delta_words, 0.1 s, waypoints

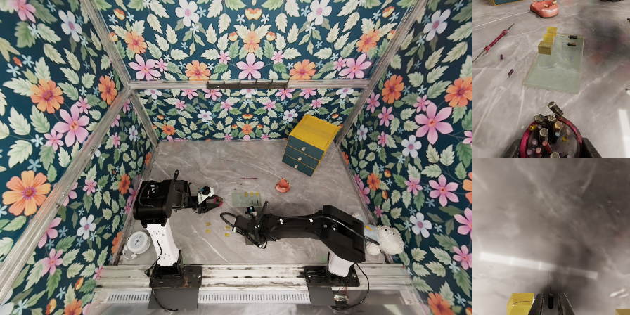R 72 890 268, -4 97 25, 98 -1 19, 12. L -108 879 429, 92 35 20, 21 -1 -98, 45. Camera 906, -1 78 63, 100 1 0

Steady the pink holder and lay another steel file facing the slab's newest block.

R up 15 tipaway 0 close 1 L left 1 tipaway 0 close 6
